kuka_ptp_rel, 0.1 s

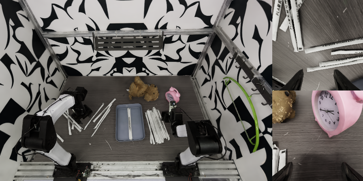R joints 3 89 19 34 4 1, 352 -297 31, 81 -3 -59, -1 -100 3, 84. L joints -5 94 69 -64 0 -56, 274 272 85, -4 0 -100, 77 -64 -3, 51. Camera -144 -61 894, 63 0 -78, 0 -100 -1

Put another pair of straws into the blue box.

L: PTP_REL {A1 3.61, A2 0.15, A3 -2.92, A4 3.06, A5 -0.01, A6 3.64}
L: GRIP(51.3)
